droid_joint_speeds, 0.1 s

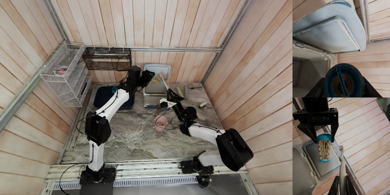R joints 24 80 31 69 2 -68, 378 -149 314, 88 34 33, -13 -49 86, 9. L joints -31 118 113 -12 16 -68, 513 -53 316, 65 -71 -28, -4 -40 91, 56. Camera -92 52 865, 61 -8 -79, -9 -100 3

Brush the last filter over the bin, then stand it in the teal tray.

[0.13, 0.09, 0.21, -0.22, 0.28, 0.72, 1.00, -0.12, 0.03, 0.05, 0.02, -0.17, 0.62, 0.83]
